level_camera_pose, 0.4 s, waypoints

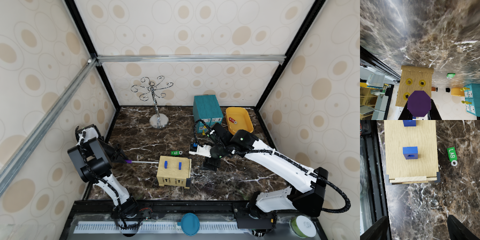R 111 658 307, -45 89 7, 15 0 99, 73. L -296 765 357, 64 76 -12, 6 10 99, 17. Camera 883, 0 76 65, 100 -1 0
R528665327455589507515500599073 L426691339564576488506510599017

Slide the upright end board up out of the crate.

R515673326452588504510501599074 L426691339564576488506510599000
